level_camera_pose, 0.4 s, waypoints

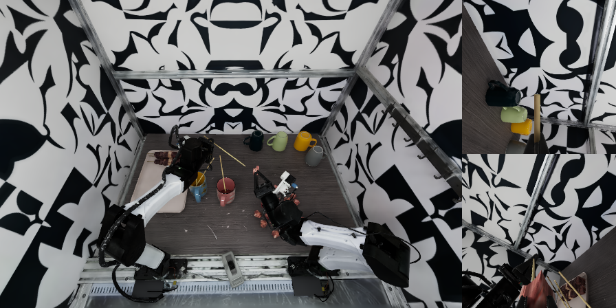R 108 627 400, -35 -18 92, 36 88 31, 16. L -78 630 570, 31 26 92, 18 -96 21, 3. Camera 909, 1 78 62, 100 -1 0
R527657350465482592536588531016 L480658393531526592518404521003

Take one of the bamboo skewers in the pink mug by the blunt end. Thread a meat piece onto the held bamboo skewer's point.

R527657350464482592536588531013 L480658393531526592518404521000
